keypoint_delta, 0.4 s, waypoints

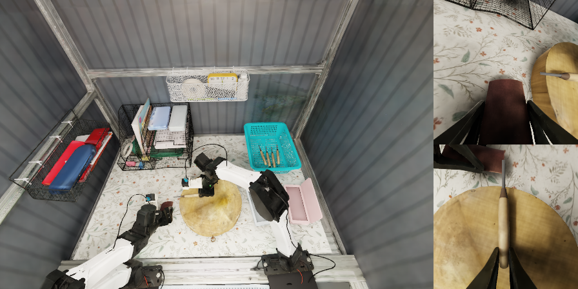R -102 830 398, -40 91 -10, -7 8 99, 14. L -279 863 332, 12 67 73, 96 -25 8, 66. Camera 899, -2 76 65, 100 3 0

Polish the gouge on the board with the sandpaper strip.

R500500500499501514501499486 L514480512483481516515478519
